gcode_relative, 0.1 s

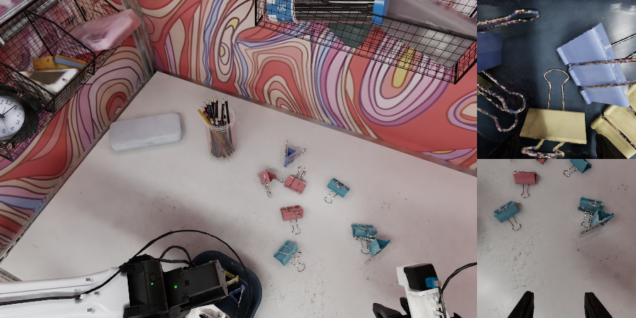R 291 -225 152, 51 36 -78, 57 -82 -1, 43. L 166 109 32, 10 -11 -99, -99 5 -11, 64. Camera 135 -10 722, 48 21 -85, 40 -92 0

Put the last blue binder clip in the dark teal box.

T1 G91 G1 X0.0 Y0.0 Z0.0 A0.0 B0.0 C0.0 S42.9
T2 G91 G1 X8.6 Y-3.6 Z18.8 A-0.9 B-0.7 C1.0 S64.1
